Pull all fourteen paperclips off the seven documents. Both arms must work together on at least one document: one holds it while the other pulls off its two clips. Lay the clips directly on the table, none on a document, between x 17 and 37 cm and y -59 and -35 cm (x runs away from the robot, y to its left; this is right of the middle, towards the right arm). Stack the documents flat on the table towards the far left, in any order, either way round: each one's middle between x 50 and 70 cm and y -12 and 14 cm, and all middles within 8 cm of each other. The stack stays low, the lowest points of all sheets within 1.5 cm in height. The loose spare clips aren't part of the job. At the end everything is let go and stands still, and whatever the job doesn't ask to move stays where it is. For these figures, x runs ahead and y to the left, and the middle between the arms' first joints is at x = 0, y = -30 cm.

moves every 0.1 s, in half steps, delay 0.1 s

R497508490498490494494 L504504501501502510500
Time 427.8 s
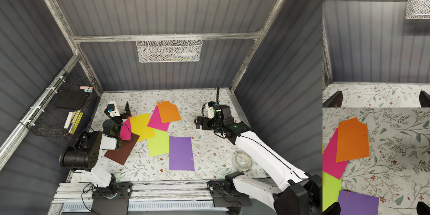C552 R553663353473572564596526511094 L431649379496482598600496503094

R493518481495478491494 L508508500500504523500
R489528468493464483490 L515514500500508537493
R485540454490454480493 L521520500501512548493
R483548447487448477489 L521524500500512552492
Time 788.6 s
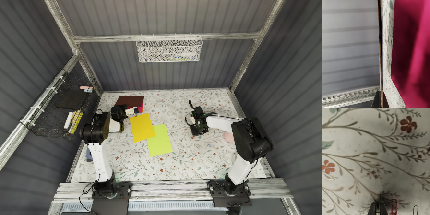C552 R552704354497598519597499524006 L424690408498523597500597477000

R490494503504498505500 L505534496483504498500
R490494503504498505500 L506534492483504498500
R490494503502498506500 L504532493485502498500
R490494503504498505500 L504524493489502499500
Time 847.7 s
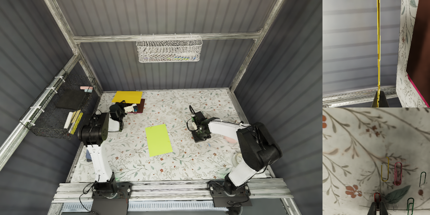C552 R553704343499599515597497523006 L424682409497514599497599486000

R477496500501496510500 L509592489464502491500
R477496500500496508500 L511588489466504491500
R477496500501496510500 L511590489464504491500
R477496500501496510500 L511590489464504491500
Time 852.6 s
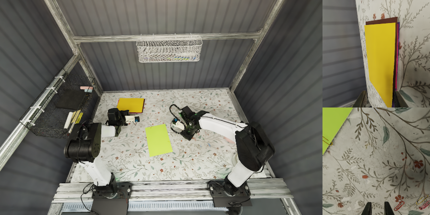C552 R531692343487598512558498582017 L435688387519545587497589455035

R443512482492440502500 L593444475539552491500
R443512482492440502500 L594446472539550491506
R445514482492440500500 L593448470539550491500
R447514481492438500500 L583458471533546493505
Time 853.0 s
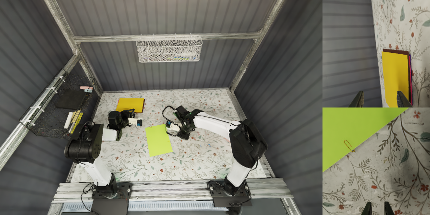C552 R523692342485599508533497594017 L447681383540529587494596471042

R447514481490438501500 L571470472529540494500
R447514479490438501500 L546488479518528497500
R447516479490440501500 L529502484508518500500
R450526476490446501500 L516506489504512501500
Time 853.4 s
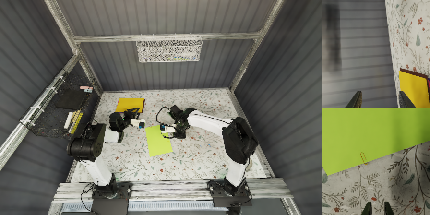C552 R516692342484599504506497600017 L456675381555515582494599486046

R454534475489454499500 L512512491500508500500
R462536475489464499500 L510516491498506501500
R469536477490472501500 L509520493496506501500
R474532480490478501500 L507520494
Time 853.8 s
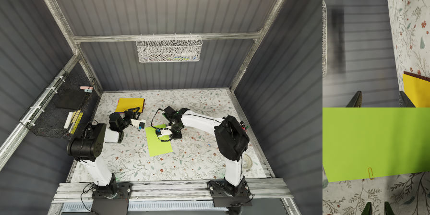C552 R510694341485599501486497599017 L457674380557513581494599489046

R475530484490484503500 L505514495
R473530487490486503500 L503506497
R473528485490486503500
R472528487493486504500
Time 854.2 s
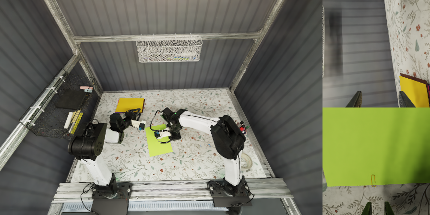C552 R508697340486599499480499598017 L458676380559514580493599487046

R473526487493488504500
R478524487493490504500
R482520486492492502500
R484518488492494502500
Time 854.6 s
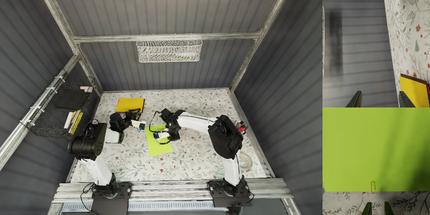C552 R507698340486599498476498597017 L458676380559514580493599488046

R484516488490494503500
R486518487490496503500
R488518487490496503500
R492516486492496502500
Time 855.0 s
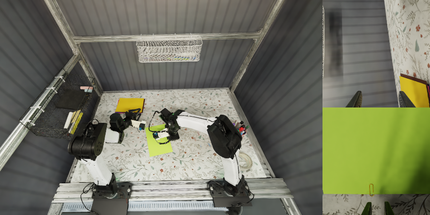C552 R506699340485599497476499597017 L458676380559514580493599487046

R493508489494496502500
R494504493
R497502497
hold
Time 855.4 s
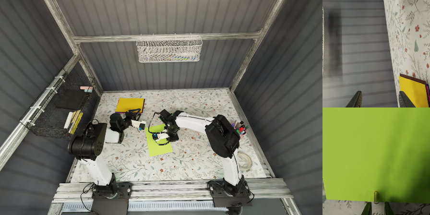C552 R505701339485599494474502596017 L458677380559515580493599487046

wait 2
R502504499
R503512497
R503512497
R503512495
R507514494
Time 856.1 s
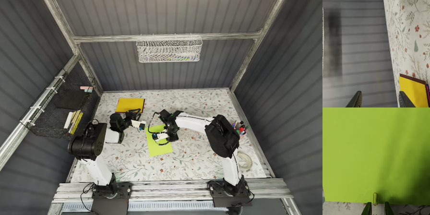C552 R504701339484599495474501596017 L458677380559515580493599487046

R506518492
R508520492
R508522492
R510522491
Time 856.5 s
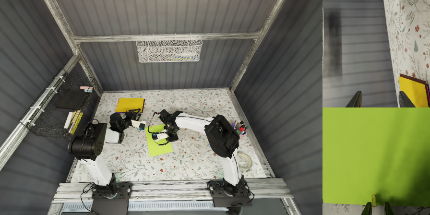C552 R504701339483598495473500596017 L458677380559515580493599487046

R508522492
R508522492
R508522492
R509524493
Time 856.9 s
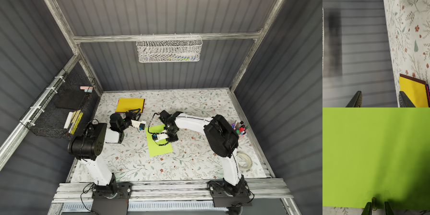C552 R504702339483598495473501596017 L458677380559515580493599487046

R510524491
R509526493
R510526491
R509522493
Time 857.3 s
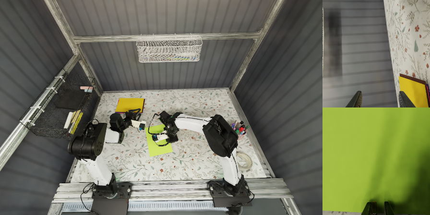C552 R504704339483598495473501596017 L458677380559515580493599487046

R509522493
R510522491
R510522491
R510522491
R510522491
R510522491
R510522491
R510522491
R510522491
R510522491
R510522491
R510522491
R510522491
R510522491
R509522495497502497500
R508522500495502495500
R508522500495502495495
R508522500495502495495
R508522500495502495494
R506522500497502497495
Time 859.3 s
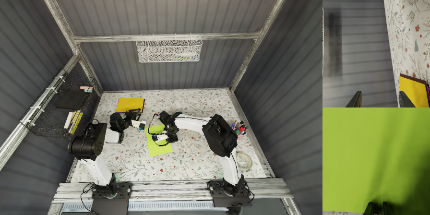C552 R504704339484598493473502596013 L458676380559515580493599487046

R507522502
R507522504
R506522507
R505522505
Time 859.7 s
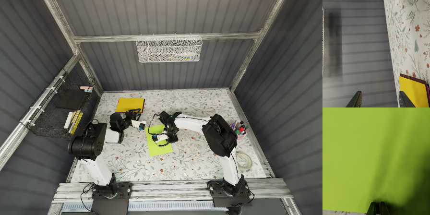C552 R504704338484598492473503596008 L458676380559515580493599487046

R505522505
R506520507501502498495
R506520507504502499495
R506520507504502499495
R506520507504502499495
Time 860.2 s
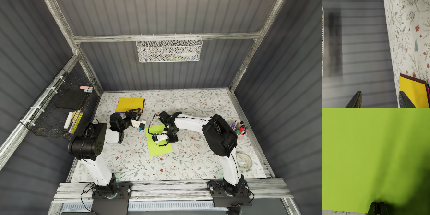C552 R504704338484598492473504596006 L458676380559515580493599487046

R506520507504502499495
R506520507504502499506
R506520507
R507520509
R506520507
R506520507
R507520509
R506520507
R506520507
R506520507
R506520507
R504506505
R502492501
R508464500 L514502482501510498500
R514436498504504499500 L528502465503522497500
R526412495506506498500 L545504446503534495500
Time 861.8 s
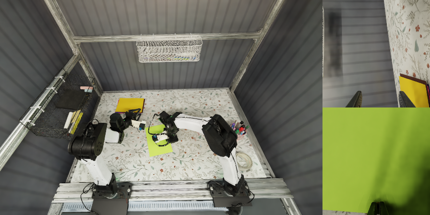C552 R504704338484598492473504596006 L458676379560514579493599488046

R540388493506508500500 L556508431502544493500
R538390496507510502500 L551508436503540495500
R556404491506514500500 L550508439503540495506
R577426485503518497500 L548510439501538496506
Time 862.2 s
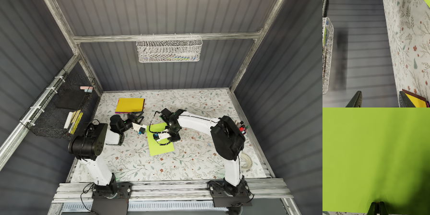C552 R507694336483598493474502596006 L465676373572511569494599491047

R596438478501520496500 L548512435501540496500
R603440474501522496500 L548514433501540496500
R599440475503520497500 L547514431500542494500
R596442474504520499500 L547514431500542494500
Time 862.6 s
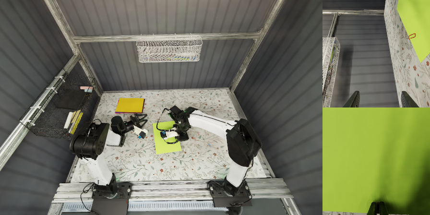C552 R519687334483598494482503598006 L471675366583507555496600493051

R571456478503514497500 L535512445499532496500
R571458478503514497500 L541510437499536496505
R575460477501514498500 L548512427498542494505
R565466478501512498500 L562516415500550492505
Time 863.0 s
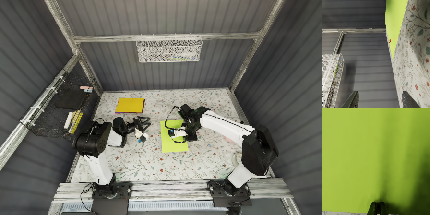C552 R529682331482598496490502599006 L477675359591504541497600497055

R545470483503508497500 L566520409498554492500
R522480488 L546514432498540494500
R515486488 L551508444501536496500
R515486488 L560510454501534496500
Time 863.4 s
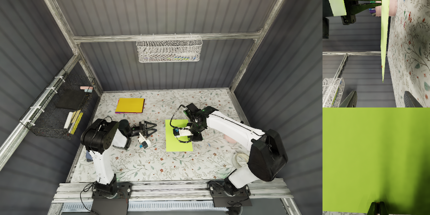C552 R534679331482598497494502600006 L487677348598501519500600497058

R514486490 L570516460499534496500
R512486491 L570516466497524497500
R509490493 L557512480496514499500
R505496496 L547508489496506499500
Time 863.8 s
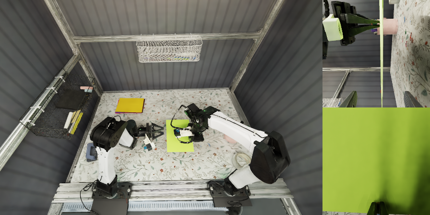C552 R535678330483599498494501600006 L498678343600498503502600500058

L532508497
L525514501492496502500
L521516502492496502500
L522514504492496502500
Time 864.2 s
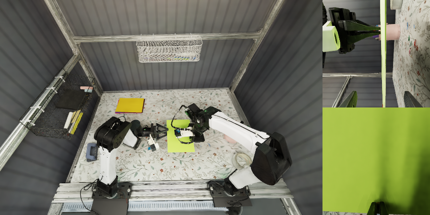C552 R536677329484599498495501600006 L504677341600497500503600501058

L520516505492496502500
L518518503490496503500
L516520504491496505500
L516520504491498505500
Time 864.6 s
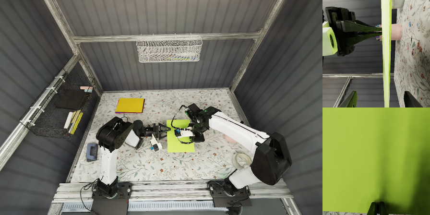C552 R536677329484599498495501600006 L508677342600497500503600502058

L511520503491498505500
L507520502491498505500
L500522500491498505500
L500522500491498505500
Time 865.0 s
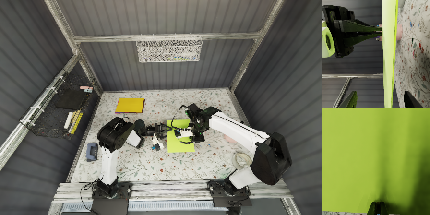C552 R536677329484599498494501600006 L509677342600497500503600501058

L500520500493498504500
L500520500493498504500
L500518500493498504500
L498512499
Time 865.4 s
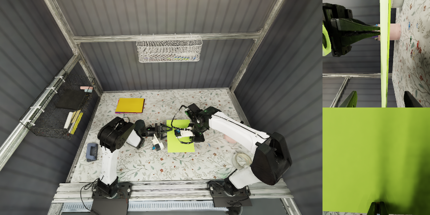C552 R536677329484599498494501600006 L509678342600498501502600499058

L499506498
L499504496
L499502496
L499502496
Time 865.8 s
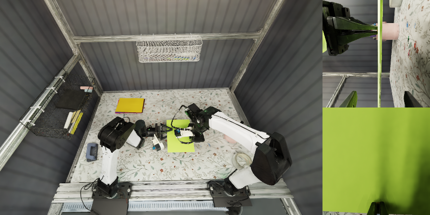C552 R536677329484599498494501600006 L509679342600499502501600497058

hold
hold
hold
L500498500501500498460
L500498500501500498460
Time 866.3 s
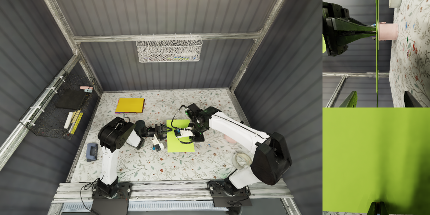C552 R536677329484599498494501600006 L509680342600499502501600497049

L500498500502500499460
L500498500500500500481
L500496500500500500495
hold
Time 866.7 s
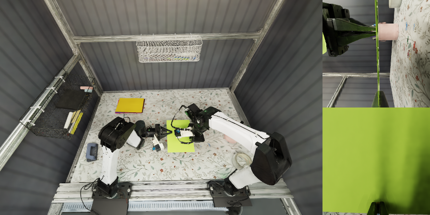C552 R536678329484599498494501600006 L509680342600499502502600498000

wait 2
R498508501500500500509
R498520501
R498524501
R499526502 L498496501
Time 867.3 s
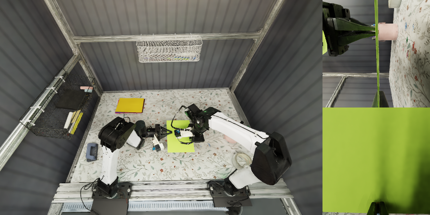C552 R536679329484599498494501600007 L509681342600499502501600496000

R507520502499500498506 L501490502
R518514503500500494500 L501486502505500496500
R526512503500500492500 L501484502507500496500
R536510505499500488500 L501484502507500496500
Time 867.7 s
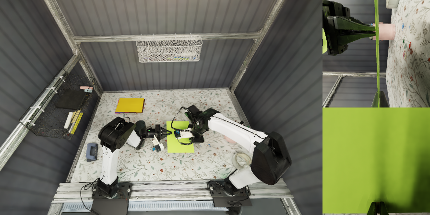C552 R536680329483599498494501600007 L509682342600501502499600494000

R548510501499500488500 L501484502507500496500
R558510501499500488500 L501484502507502496500
R574512498497500488500 L500486500505502496500
R591510498498500486500 L499486496505504496500
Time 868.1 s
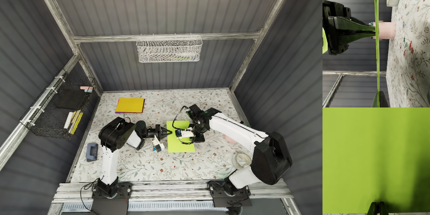C552 R537680330481598498493500600006 L510682342600501504500600495000

R597516498497514482500 L499488496505506496500
R600522495496526478500 L496490495503506497500
R585528491495536483500 L497492497
R569528494495544489500
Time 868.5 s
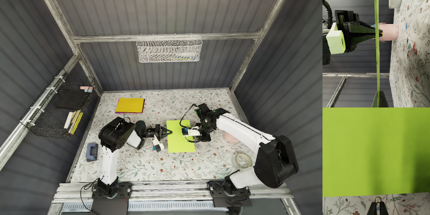C552 R547682331482598500501501600006 L510679341600498501502600499000

R553516504501550498500 L501516504493496504500
R544508515506554500500 L502524506489496505500
R538510517507556502500 L502524506489496505500
R533512516507558502500 L502522506491496505500
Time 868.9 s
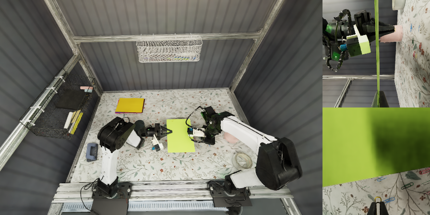C552 R555687331485599500524504597006 L509677341600496499504600501000

R527516513506558500500 L501520504491496505500
R522516513508560500500 L501518504493496504500
R519516516508560500500 L502516501
R519516518508562498500 L500512500
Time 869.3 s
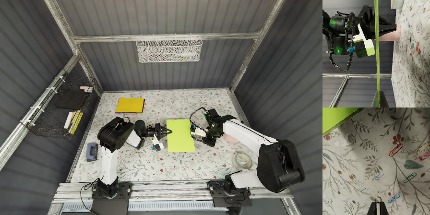C552 R558690331485599503548505587006 L510678342600498501502600498000

R518516520508562498500 L500508500
R517516518508562498500 L499504498
R517518516508562498500
R519518516508562498500
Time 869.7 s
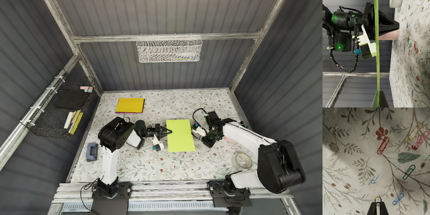C552 R560694331487599507570504571006 L509679342600499502502600497000

R519518518508562498500
R518518520508564498500
R517518518508560498500
R517520518507558496500
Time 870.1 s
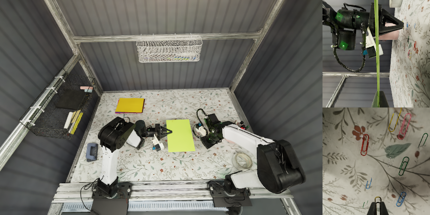C552 R561698332489599510587504549006 L509679342600499502501600497000

R516520514505546496500
R514520515505536496500
R511520511505522496500
R509520512505514496500
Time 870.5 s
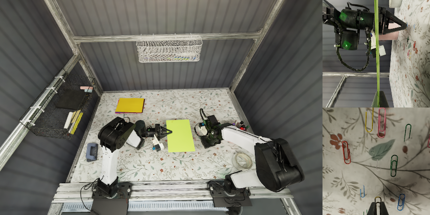C552 R562701332492599512595504530006 L509680342600499502501600497000

R509520510505510496500
R507514511505506496500
R507508511505504496500
R508504512505504495500
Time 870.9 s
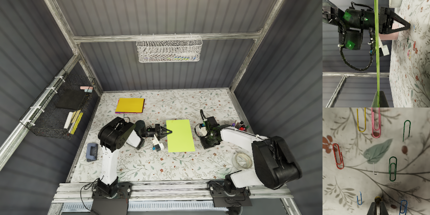C552 R562704332492599513596504527006 L509680342600499502501600497000

R509502510505504495500
R508502508505504495500
R508500508505502496500
R506500507
